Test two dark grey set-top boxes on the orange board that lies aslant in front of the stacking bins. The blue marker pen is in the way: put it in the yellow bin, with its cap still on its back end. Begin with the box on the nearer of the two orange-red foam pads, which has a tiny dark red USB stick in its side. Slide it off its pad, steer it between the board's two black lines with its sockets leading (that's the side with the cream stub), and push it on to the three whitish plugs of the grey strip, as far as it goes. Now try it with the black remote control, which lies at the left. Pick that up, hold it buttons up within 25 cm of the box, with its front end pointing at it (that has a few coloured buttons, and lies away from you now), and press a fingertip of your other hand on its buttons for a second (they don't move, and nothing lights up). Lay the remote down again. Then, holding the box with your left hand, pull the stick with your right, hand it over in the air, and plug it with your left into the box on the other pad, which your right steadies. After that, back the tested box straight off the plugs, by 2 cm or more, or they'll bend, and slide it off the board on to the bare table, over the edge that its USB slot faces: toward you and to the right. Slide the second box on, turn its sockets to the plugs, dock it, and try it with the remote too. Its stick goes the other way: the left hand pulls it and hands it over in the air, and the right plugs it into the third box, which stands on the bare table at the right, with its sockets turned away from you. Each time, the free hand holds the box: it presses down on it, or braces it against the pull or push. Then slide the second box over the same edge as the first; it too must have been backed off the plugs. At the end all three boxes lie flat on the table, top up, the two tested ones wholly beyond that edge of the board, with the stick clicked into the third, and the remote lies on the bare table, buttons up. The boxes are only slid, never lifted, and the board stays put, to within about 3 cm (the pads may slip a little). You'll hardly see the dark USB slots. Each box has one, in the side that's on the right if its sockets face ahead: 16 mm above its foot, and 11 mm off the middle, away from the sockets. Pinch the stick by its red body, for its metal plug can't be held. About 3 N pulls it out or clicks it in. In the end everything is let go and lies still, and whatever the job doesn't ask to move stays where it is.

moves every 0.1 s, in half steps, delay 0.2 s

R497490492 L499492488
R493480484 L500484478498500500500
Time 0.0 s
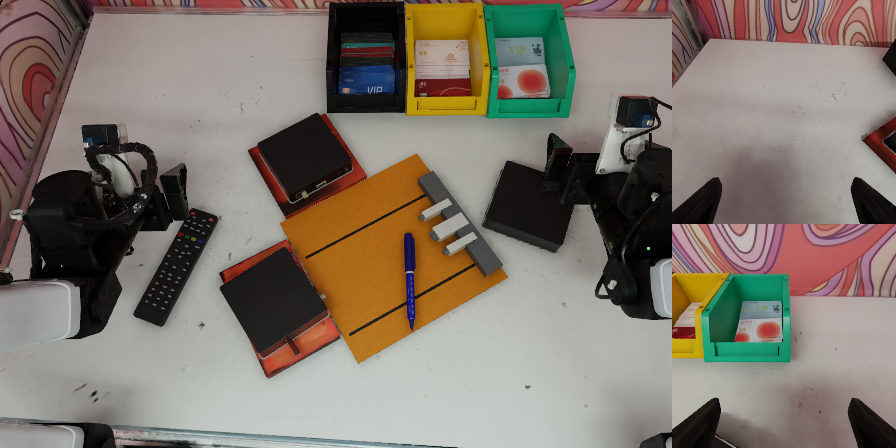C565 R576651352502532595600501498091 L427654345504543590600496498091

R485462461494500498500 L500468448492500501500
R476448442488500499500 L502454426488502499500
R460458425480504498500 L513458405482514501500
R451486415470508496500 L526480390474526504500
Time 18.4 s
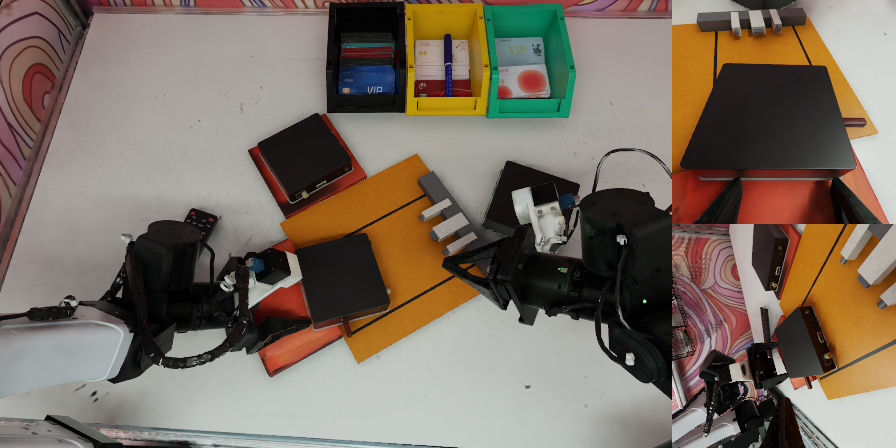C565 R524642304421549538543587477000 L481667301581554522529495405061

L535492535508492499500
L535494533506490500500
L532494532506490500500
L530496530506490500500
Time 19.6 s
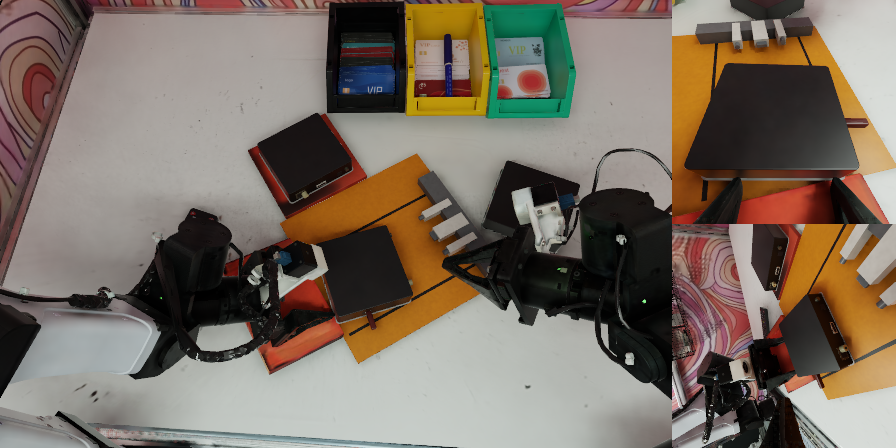C565 R524642304421549538543587477000 L488668305580554525532496405061

L503492512506496500500
L503492508
L502494504
L502494504
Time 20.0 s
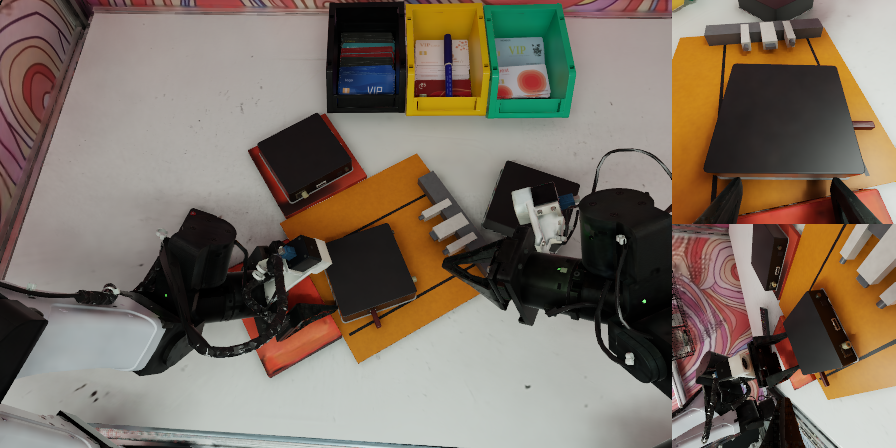C565 R524642304421549538543587477000 L489668306579554528534498406061

L500496502
L500496500
hold
hold
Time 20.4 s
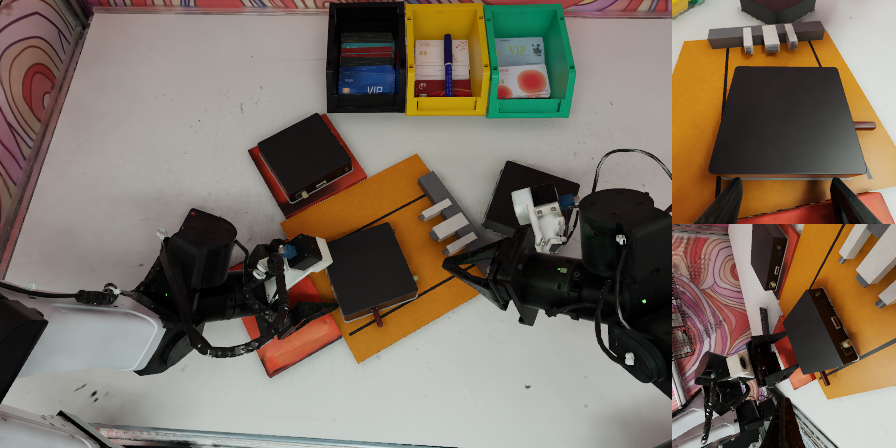C565 R524642304422549538543587477000 L489667307579554529534499406061

L502496494
L501496490
L507498491500496500500
L514502493500490500500
L518504495500484500500
L516508497498482500500
L512512499496480500500
L510518499494480502500
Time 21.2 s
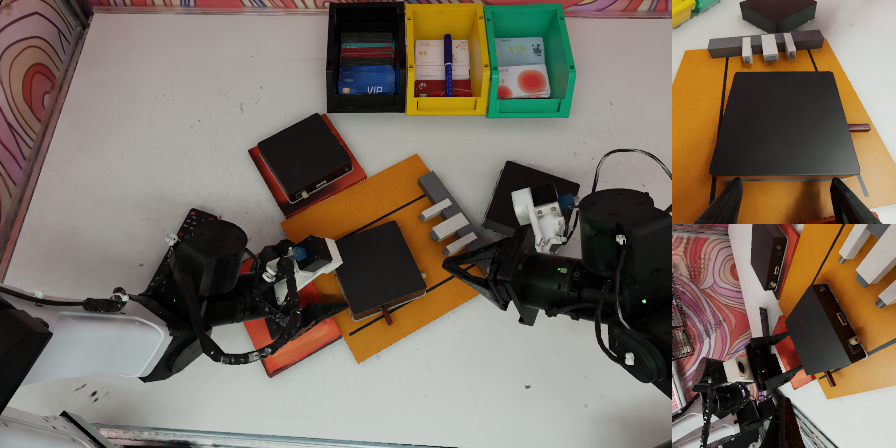C565 R524642304422549538543587477000 L493665306579552532538501407061

L510520499494482502500
L508522501494484504500
L508522505492486505500
L509522507492486507500
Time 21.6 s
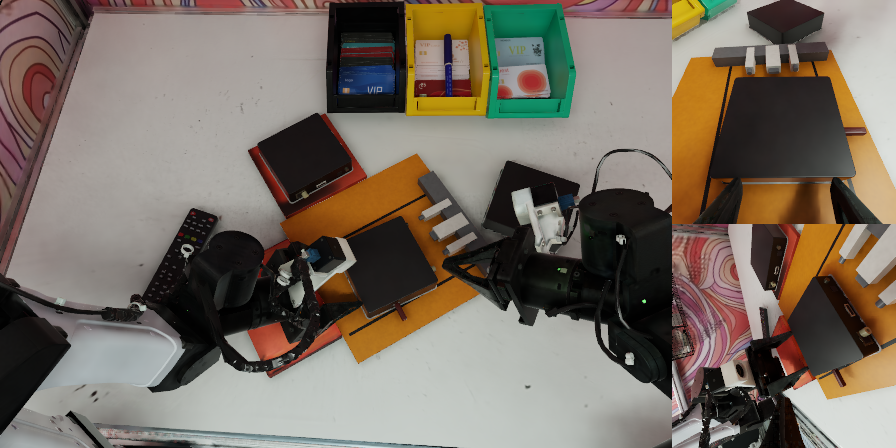C565 R524642304422549538543587477000 L497665307577551538543500410061

L511518511494490504500
L513514513496492504500
L513514513496496504500
L515512513
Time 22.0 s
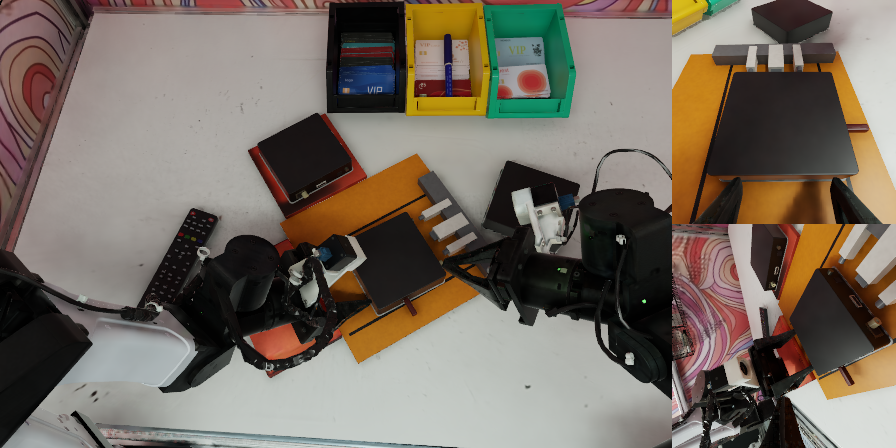C565 R524642304422549538543587477000 L499666308575552540547500412061

L515512511
L515516509496498504500
L512518505494500504500
L512518505494500504500
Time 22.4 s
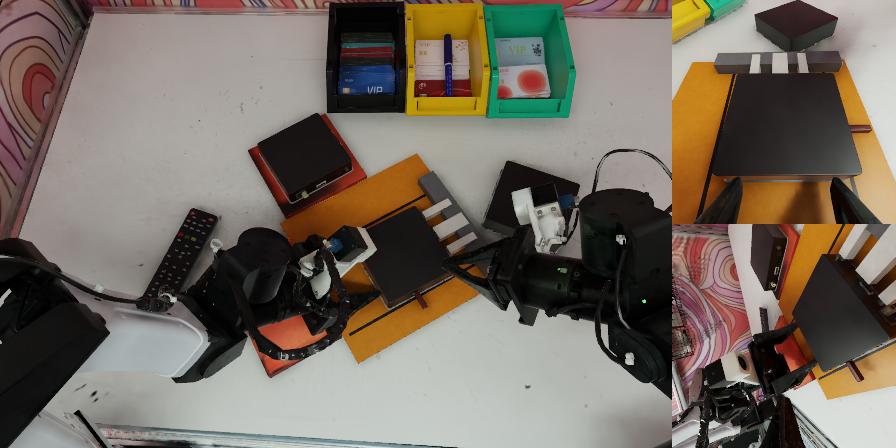C565 R524642304422549538543587477000 L503666311576551541547500412061

L510512503
L510506503
L510502503
L510500503
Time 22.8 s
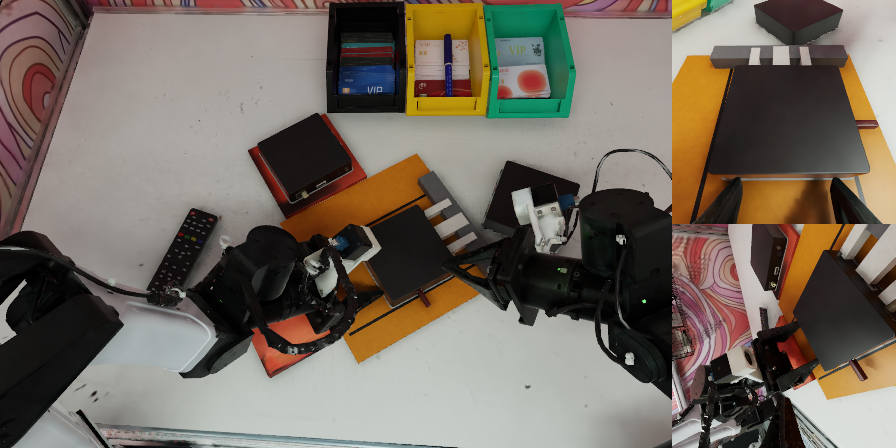C565 R524642304422549538543587477000 L503668311574554540548499412061

L510500503
L510500503
L510498503
L510498503
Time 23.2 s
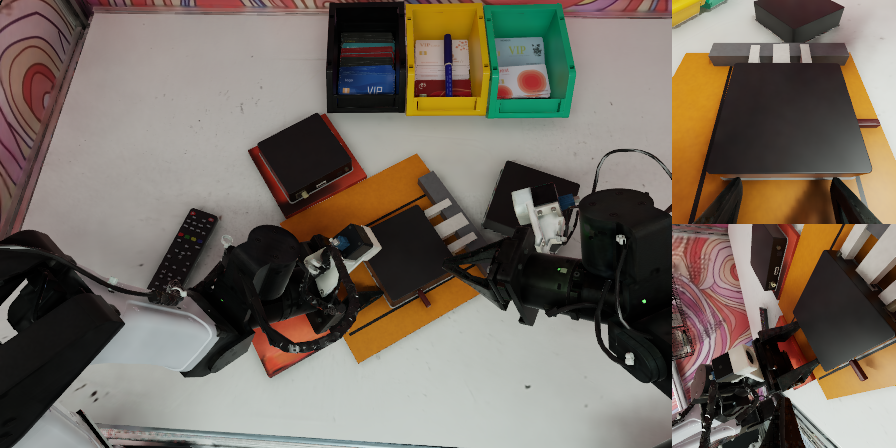C565 R524642304422549538543587477000 L503668311574554540548499412061

L510496503
L510494503
L510494503
L510494503
L510494503
R500500502510484497514 L508494501
R498500504520470495507 L506494500
R501504508535446487510 L502494498
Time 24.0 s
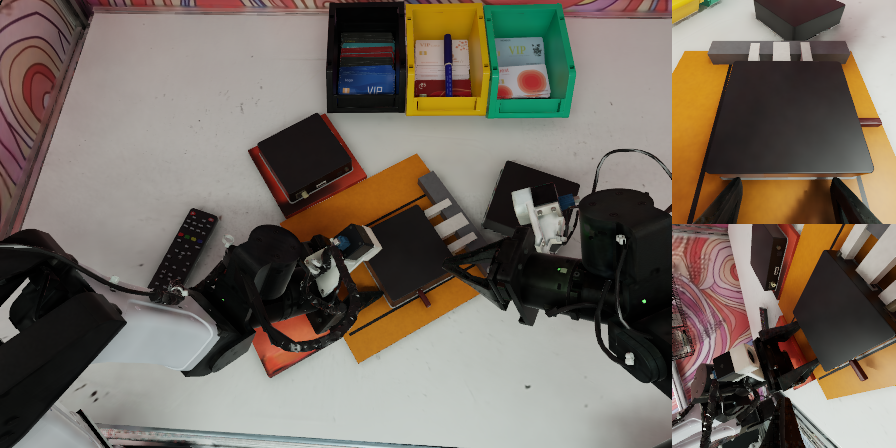C565 R524642304422549537544587478003 L503669311574555540548499412061

R499494512549426482500 L500494496
R499488514557412482513 L498492494
R500490506557406484509 L495492492
R502494496553404486514 L493492490
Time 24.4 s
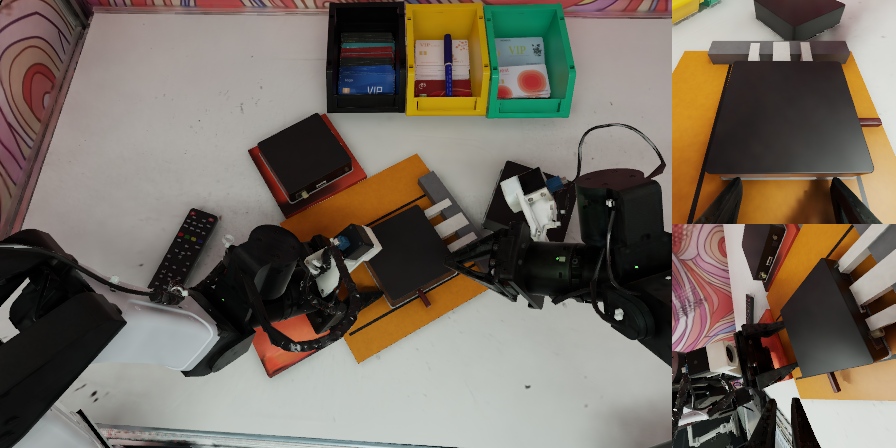C565 R526646308419554524556582504016 L503669311574555540548499412061

R503496490549404486510 L491492489
R501494492549406488514 L487492485
R504492494549408490509 L485492483
R508496495547410488514 L481492481
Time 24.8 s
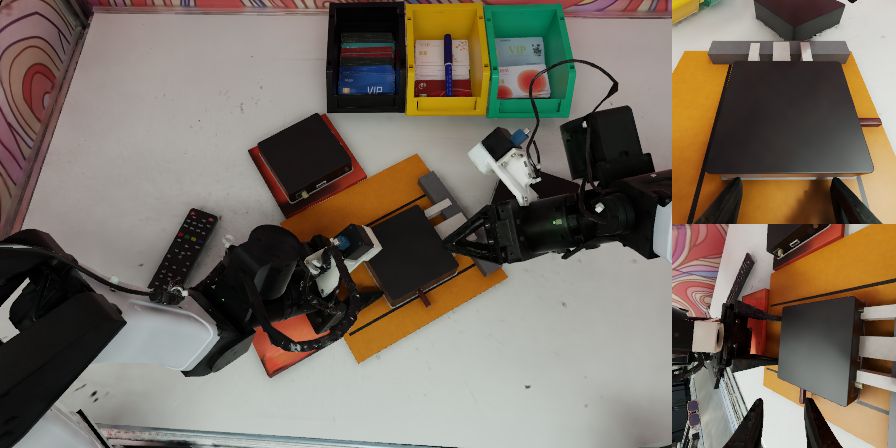C565 R527647314420560503554568550034 L503669311574555540548499412061

R512500499547412484509 L478498480
R518506505547412480514 L474502476
R520510502544412477509 L474504476
R520512500544414473514 L474504476
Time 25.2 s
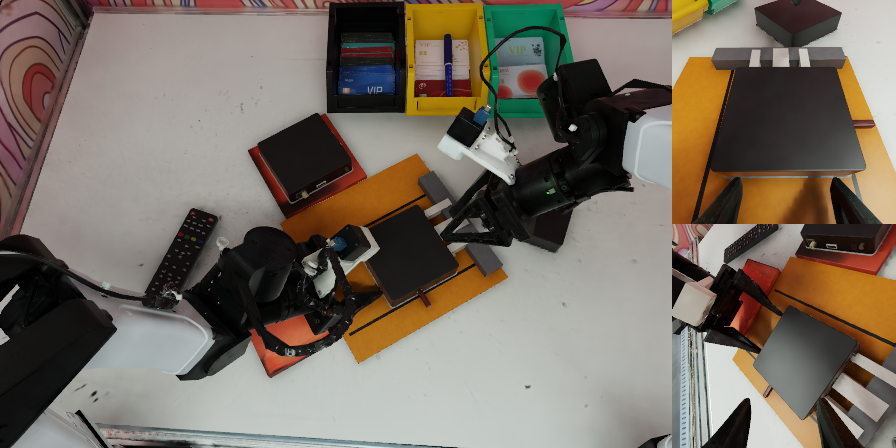C565 R528647320427568489529544585052 L502667310575553540548499412061

R520514496542414471509 L476502476
R518516495538416471514 L476504478
R520518496536418471509 L476504480
R520524495530426474513 L479504482
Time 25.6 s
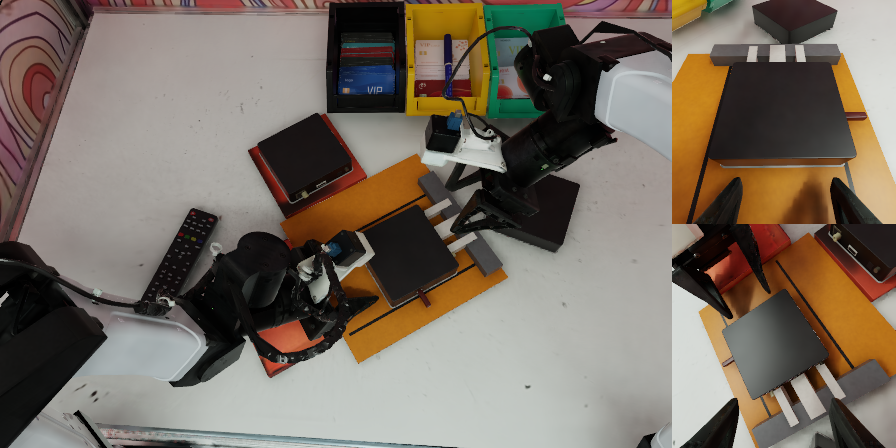C565 R529649326443581484494515599069 L501667308575553540548499412061

R518528495526432474509 L477506482
R515538491516450479505 L477506482
R513546489509464483500 L475506482
R511546485501480490500 L475506484
